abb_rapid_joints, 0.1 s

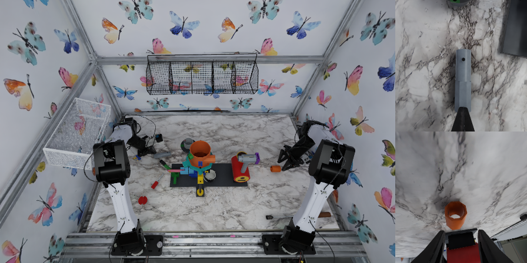R joints -19 125 99 -83 -18 65, 336 -364 60, -20 41 -89, -98 -9 17, 46. L joints 10 125 95 -59 31 88, 422 293 50, 10 -49 -87, -98 -19 0, 0. Camera -114 60 881, 63 0 -77, -1 -100 0
T_ROB_R: MoveAbsJ [-19.0,125.2,98.5,-83.0,-18.1,64.6], vmax, fine, tool0;
T_ROB_R: g_MoveTo 46.4;
T_ROB_L: MoveAbsJ [9.6,124.8,95.5,-59.4,30.6,87.6], vmax, fine, tool0;
T_ROB_L: g_MoveTo 0.0;

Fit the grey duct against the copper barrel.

T_ROB_R: MoveAbsJ [-18.7,122.3,101.7,-86.3,-17.8,49.9], vmax, fine, tool0;
T_ROB_R: g_MoveTo 46.8;
